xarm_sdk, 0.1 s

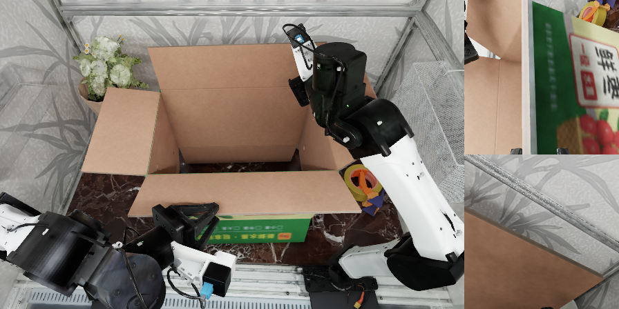R 343 -190 491, 97 -4 -23, 8 -86 50, 0. L 35 23 431, 60 -72 -34, -45 5 -89, 25. Camera -143 -19 878, 56 1 -83, -3 -100 -3
right.set_servo_cartesian([342.8, -190.3, 490.8, 114.3, -56.6, 66.9])
right.set_gripper_position(0)
left.set_servo_cartesian([35.4, 22.9, 430.5, -111.1, -17.0, -133.8])
left.set_gripper_position(223)

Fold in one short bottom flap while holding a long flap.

right.set_servo_cartesian([342.9, -190.3, 491.0, 114.3, -56.5, 66.9])
left.set_servo_cartesian([41.2, 27.9, 433.7, -110.8, -17.5, -132.3])
left.set_gripper_position(140)
